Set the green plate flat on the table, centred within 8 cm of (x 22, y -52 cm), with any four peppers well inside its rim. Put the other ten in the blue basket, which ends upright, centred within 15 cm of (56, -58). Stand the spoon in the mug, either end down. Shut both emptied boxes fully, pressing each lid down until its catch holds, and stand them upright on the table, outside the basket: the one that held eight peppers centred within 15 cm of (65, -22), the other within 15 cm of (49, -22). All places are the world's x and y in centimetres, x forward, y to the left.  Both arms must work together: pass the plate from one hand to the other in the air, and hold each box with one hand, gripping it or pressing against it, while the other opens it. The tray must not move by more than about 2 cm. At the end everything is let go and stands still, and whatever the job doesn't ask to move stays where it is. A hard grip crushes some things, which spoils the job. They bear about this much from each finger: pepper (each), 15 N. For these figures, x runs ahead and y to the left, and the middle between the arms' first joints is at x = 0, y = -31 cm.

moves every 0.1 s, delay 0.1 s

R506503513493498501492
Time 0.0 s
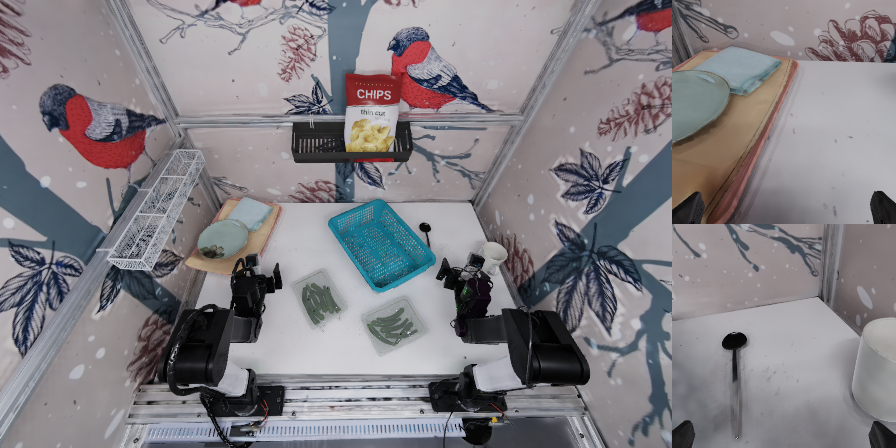C550 R603694369523521595597507475096 L436699368495528596600500506097

R513505527487497501492
R514503528487497501484
R512507531483495501484
R510520529477493502484
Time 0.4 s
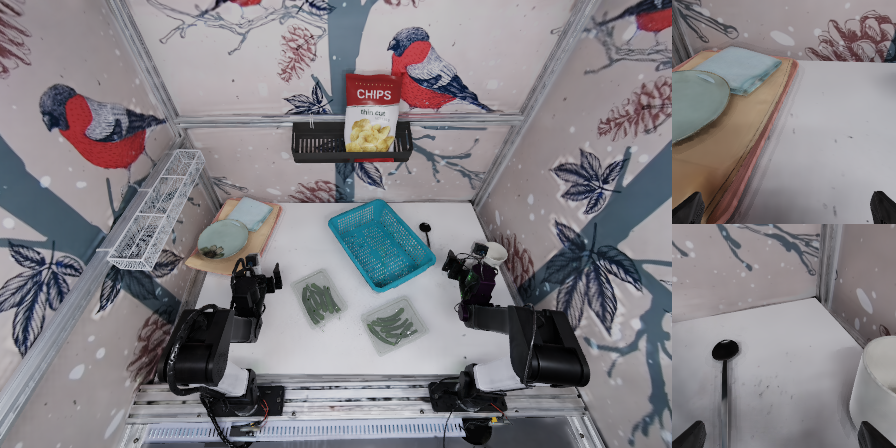C550 R607692378522528593597506475076 L436699368495528596600500506097

R509520524479494502484
R506519525478494502484
R502522526475493502484
R500521533472492502484
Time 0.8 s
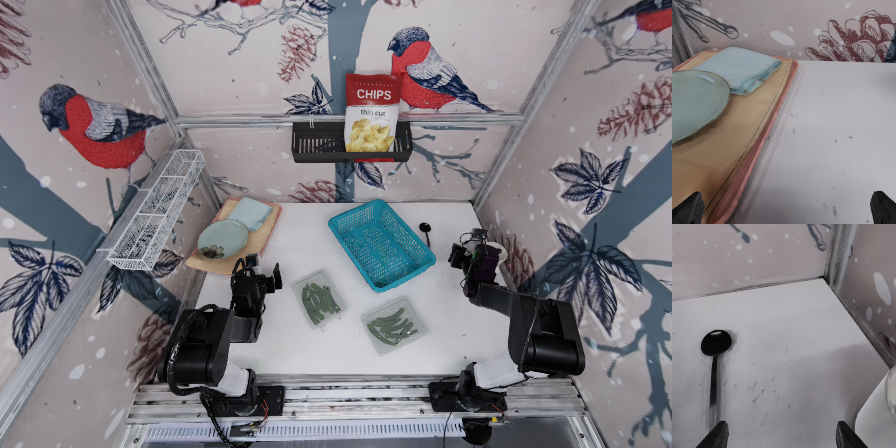C550 R610695387518544588598504478055 L436699368495528596600500506097

R498520533471493502484
R491522528470493503485
R485526523468493503491
R476527520468492503500
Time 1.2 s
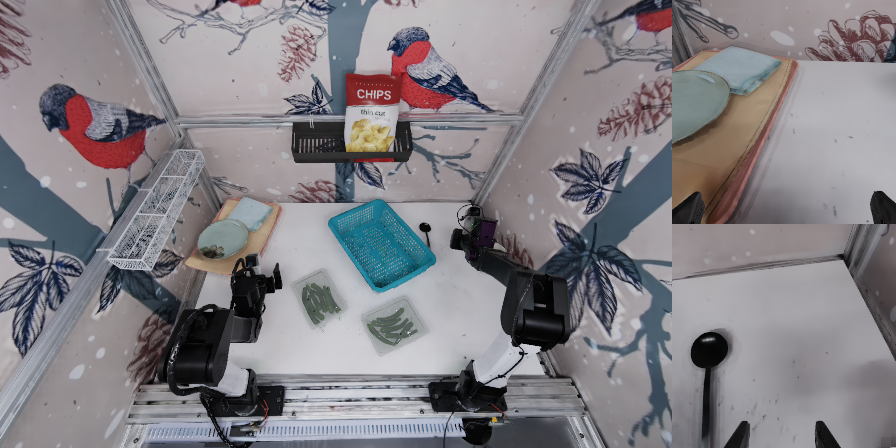C550 R611696402513563577598501483032 L436699368495528596600500506097

R468526518468492503500
R465524513469493503500
R467522507471494502500
R473521500474496502500
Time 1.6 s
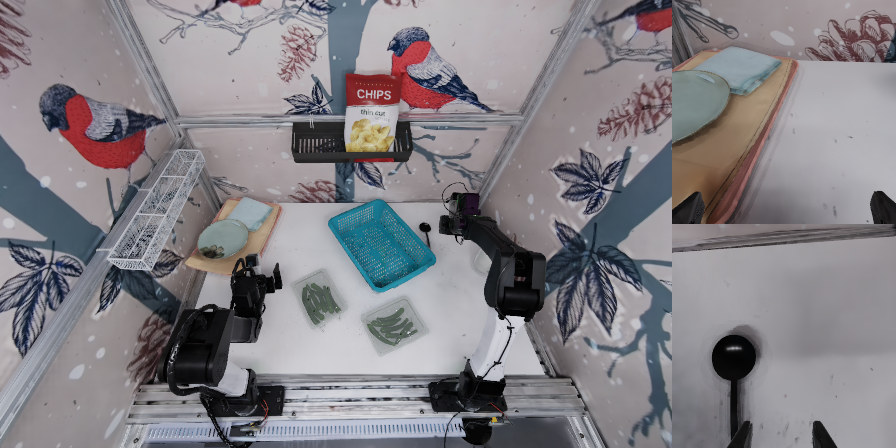C550 R602699414506579560600500491031 L436699368495528596600500506097

R483518492480498501500
R488521489483499501500
R491521490486499501500
R491520497489499501500
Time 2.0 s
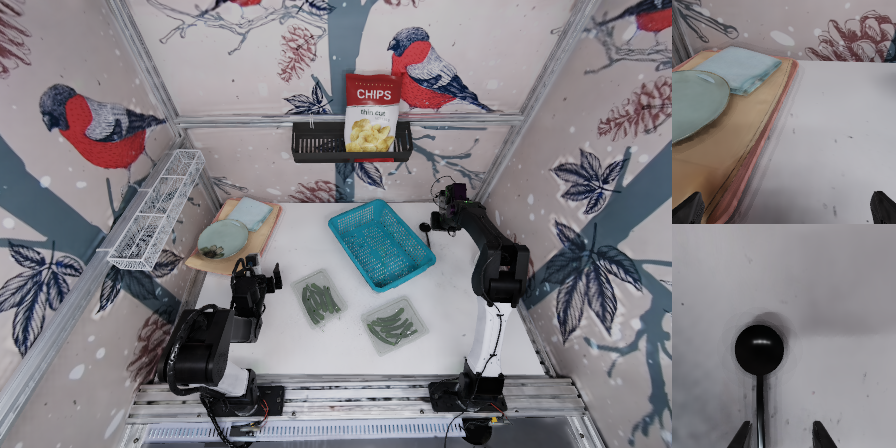C550 R596703415503588547600500495031 L436699368495528596600500506097

R490518499491499500500
R490514499493499500500
R491511499494500500500
R492510500494500500500
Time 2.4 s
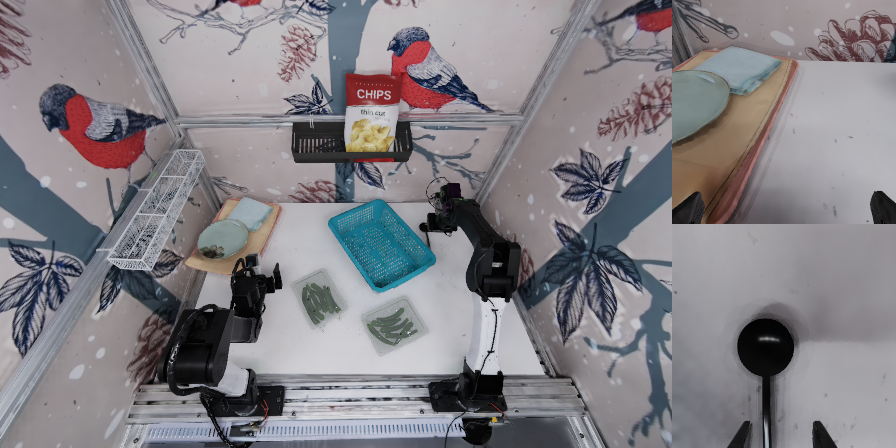C550 R594707416502591541600500496031 L436699368495528596600500506097

R493511501494500500500
R494511500495500500500
R495510497495500500500
R496507496496500500500
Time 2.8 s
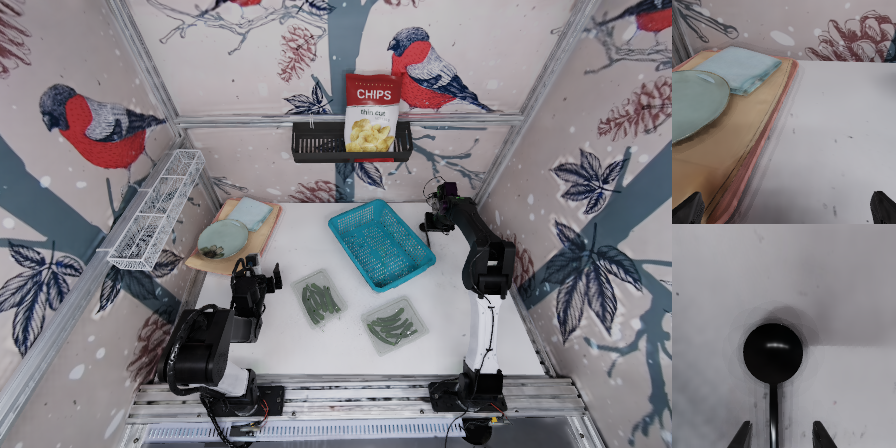C550 R593709417501592538600500496031 L436699368495528596600500506097

R497505498
R497504498
R497504499
R497504498
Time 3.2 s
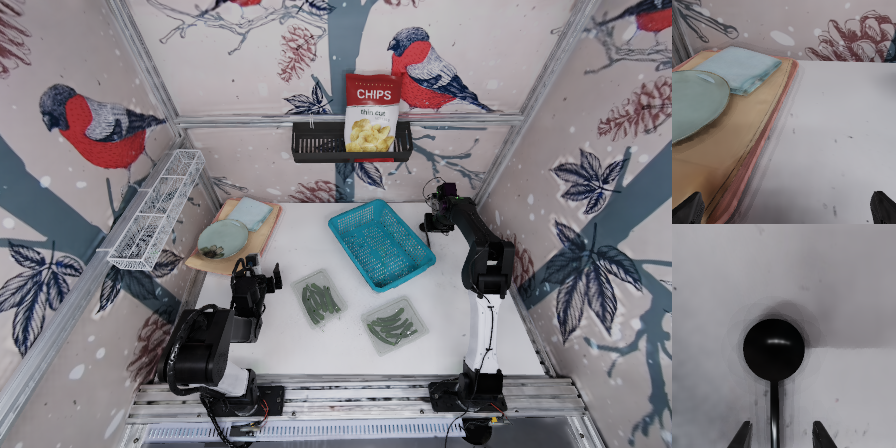C550 R593709416501593537600500496031 L436699368495528596600500506097

R499504499
R500502499
hold
hold
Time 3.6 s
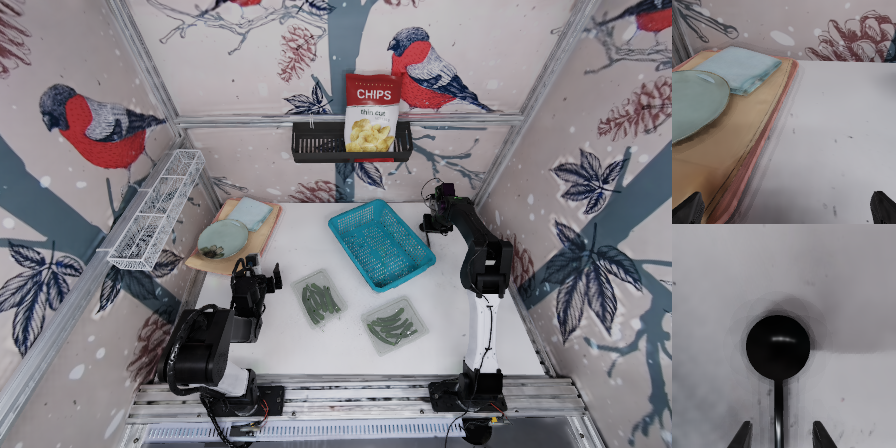C550 R592711416501594535600500496031 L436699368495528596600500506097

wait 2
R500510502500498500500
R500522504500496500500
R499530506500495500500
R499534506500495500500
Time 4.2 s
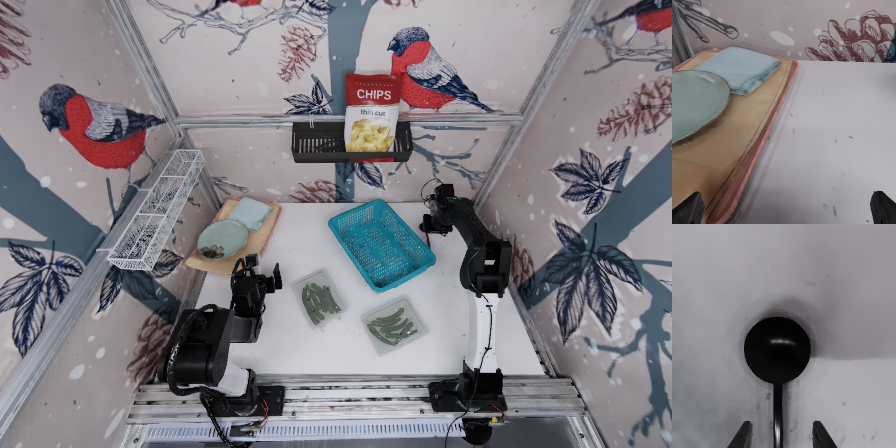C550 R592713417502594535600500497031 L436699368495528596600500506097

R500531503500496500500
R500524502501497500500
R500514502502497501492
R500508503502498501492
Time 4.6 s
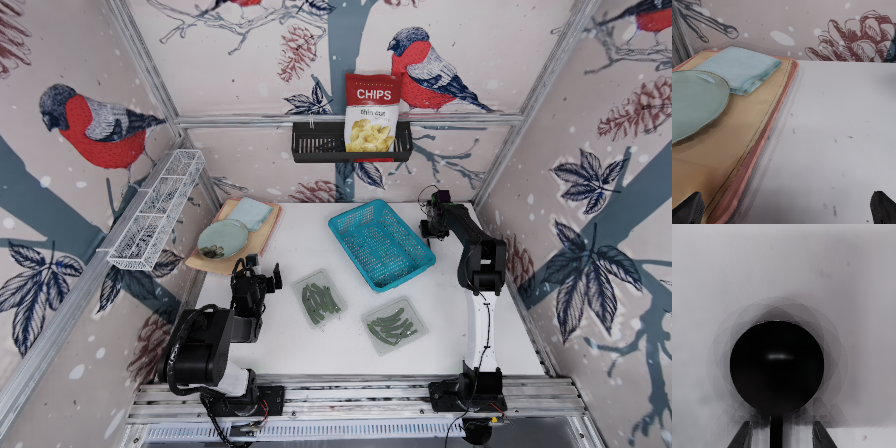C550 R592721417502594534600499499027 L436699368495528596600500506097

R500506502501498501484
R500506500500498501485
R500506499500498501488
R500506499500498501491
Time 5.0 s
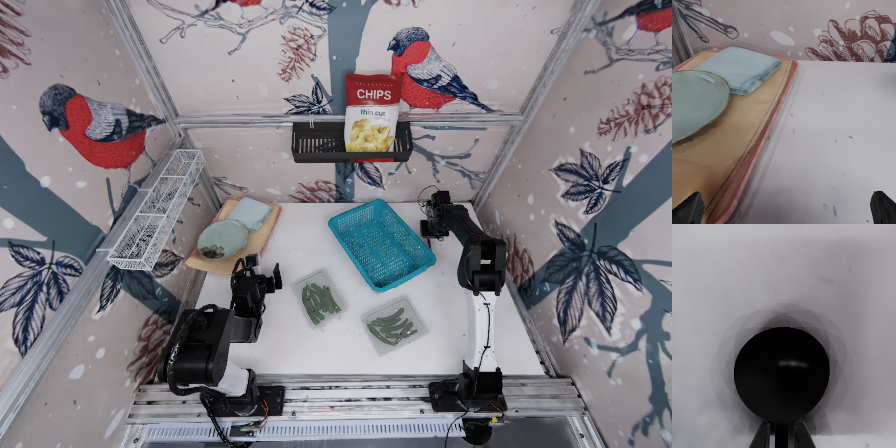C550 R592721418501594535600499499011 L436699368495528596600500506097

R500506499500498501492
R499506499500498501495
R499506498
R499491494
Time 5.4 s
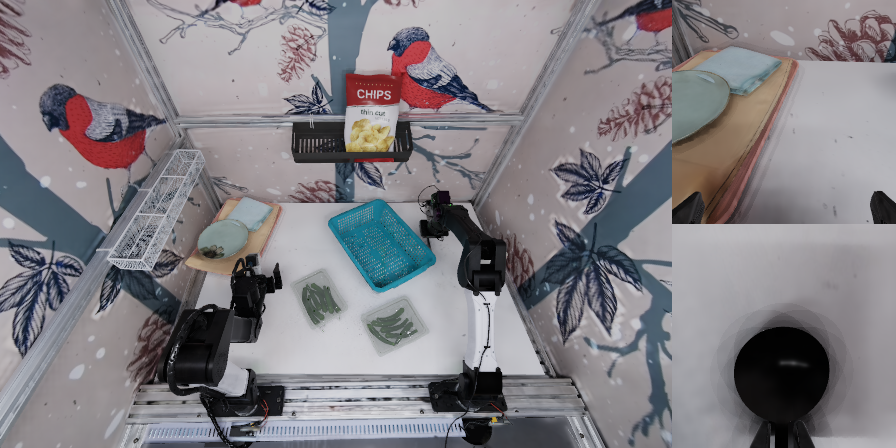C550 R592721419500593537600499501011 L436699368495528596600500506097

R500476490
R500461487
R500447484
R500448488
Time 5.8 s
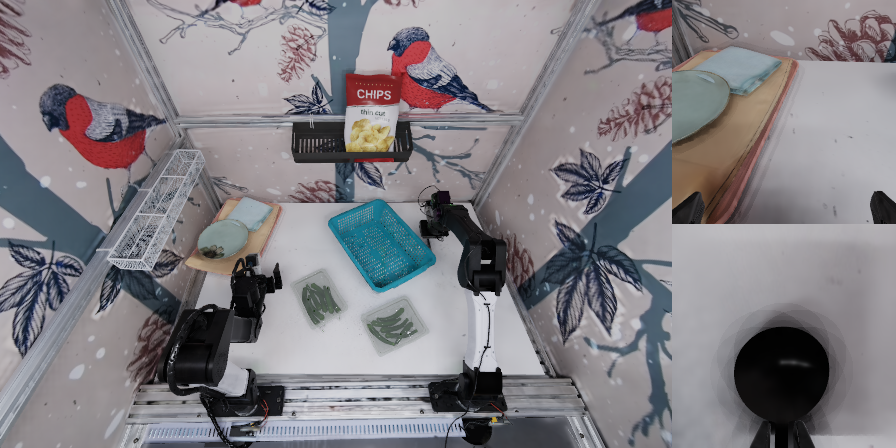C550 R591721417500594534600500502011 L436699368495528596600500506097

R501451496503501500490
R501458500505501500490
R502465501504501500490
R502467501505501500490
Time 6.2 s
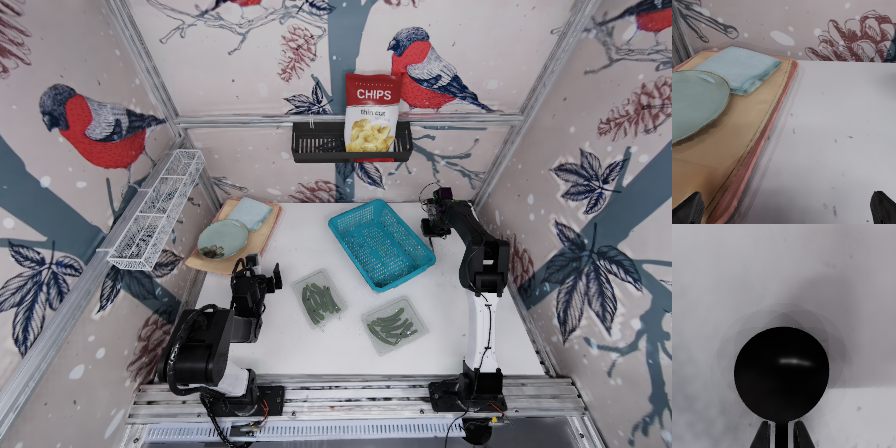C550 R591716414499595531600500502011 L436699368495528596600500506097

R501467502505501500490
R501469503505501500490
R502478503504501500490
R501491502
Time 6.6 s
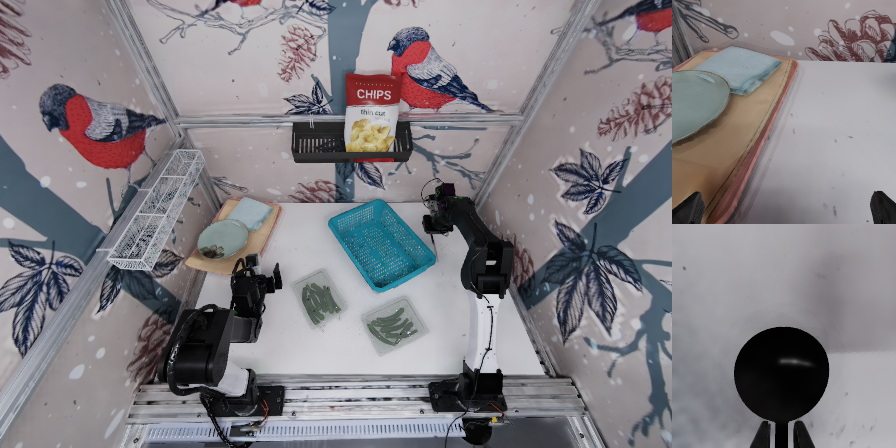C550 R591709415499594535600500502011 L436699368495528596600500506097

R501502499
R501507498
R501506499
R501506500
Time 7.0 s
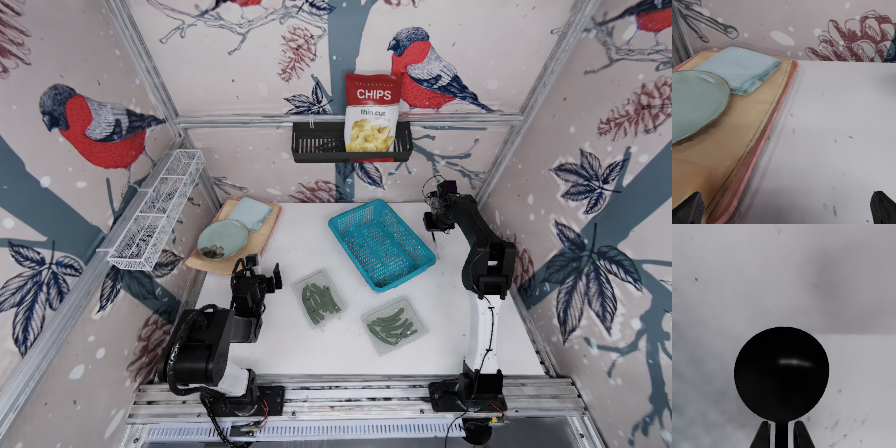C550 R591706415499593536600500501011 L436699368495528596600500506097

R501506500
R501506500
R501506500
R501506500
R501505500
R501505500
R511484498503500499507
R521462495507500499500
R529441493511500499500
R532421492514499499500
R519432495513497499500
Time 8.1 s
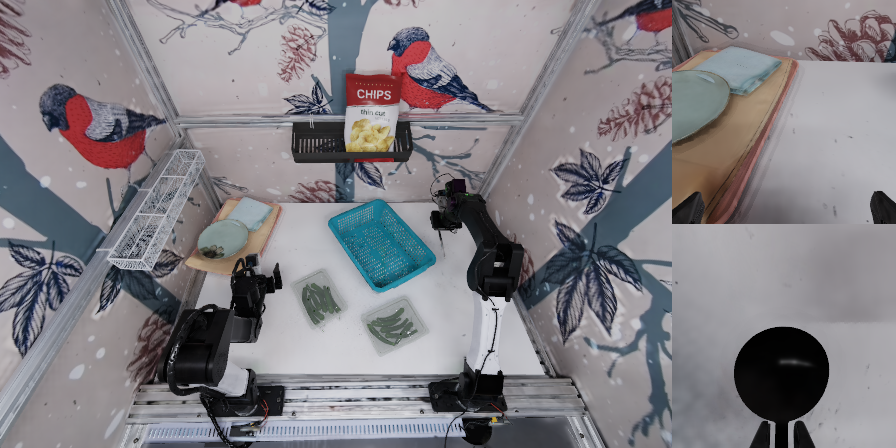C550 R600697414502591541600499497011 L436699368495528596600500506097

R515434494513496499500
R514435494513495499500
R517432492518496499500
R523426491525497499500
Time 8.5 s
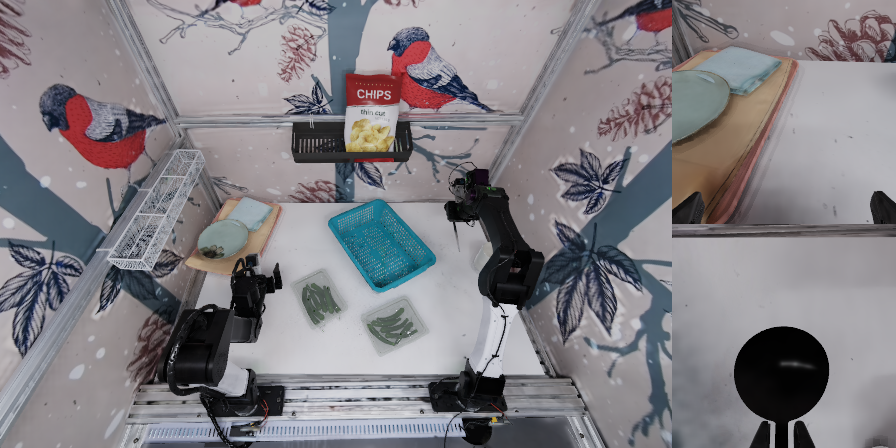C550 R606685413502587548600499498011 L436699368495528596600500506097

R521431491530497499500
R516440496533496498500
R512450502534496498500
R510454506535496498500
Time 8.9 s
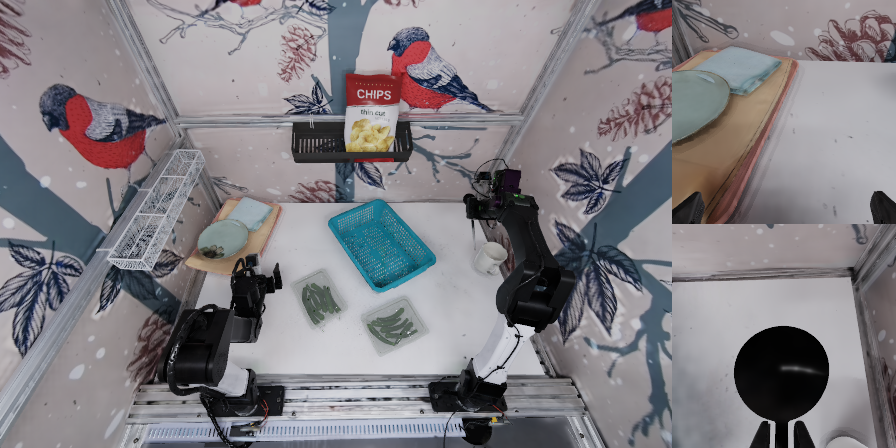C550 R615670406502575566600501496011 L436699368495528596600500506097

R511452507537496497500
R512446506539496497500
R511441505540497496500
R511438503541497496500
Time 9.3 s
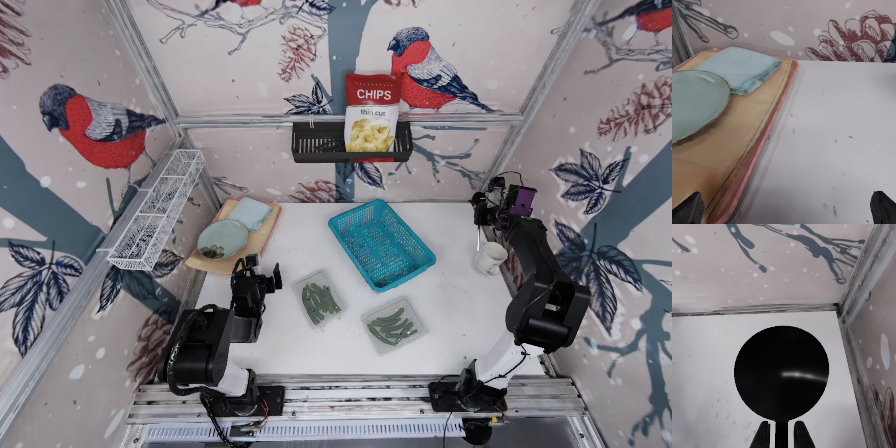C550 R620667405502557582600502496011 L436699368495528596600500506097

R511438501541497496500
R512439498541497496500
R518442493540498496500
R522443488540498495500
